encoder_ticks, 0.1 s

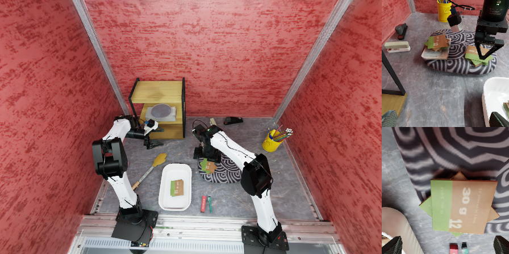R joints 43 125 115 -80 -2 47, 299 -10 112, -3 1 -100, -5 -100 -1, 86. L joints 17 108 86 -76 69 99, 362 249 205, 22 -91 -36, -97 -23 -1, 87. Camera -118 13 883, 64 10 -76, 14 -99 -1
2542,3472,3358,1133,2028,2583,86,2246,3278,3031,1182,2833,3177,87

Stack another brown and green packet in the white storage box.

2526,3447,3340,1138,2037,2572,87,2246,3278,3031,1182,2833,3177,87
